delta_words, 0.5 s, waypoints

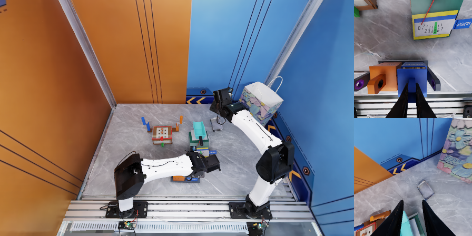R 239 616 604, 13 64 76, 91 23 -35, 36. L 76 772 290, 0 94 34, 100 1 -4, 12. Camera 879, 0 76 64, 100 0 0

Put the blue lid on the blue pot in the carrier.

R right 0 tipaway 0 open 1 L right 3 down 3 away 1 ccw 1 tipright 1 close 12
